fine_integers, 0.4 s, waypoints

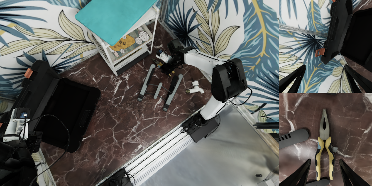R 385 -348 32, 25 7 -97, 26 -96 0, 73. L 386 378 373, 73 40 -55, -32 -51 -80, 93. Camera 177 24 814, 20 -16 -97, -56 -83 2
38543,-34753,3188,-30531,-4076,-4016,7296,38554,37763,37307,-20928,8498,-7723,9314

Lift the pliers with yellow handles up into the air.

38438,-34610,1153,-30513,-4215,-3919,3094,37360,32360,33609,-24567,8090,-9184,8478
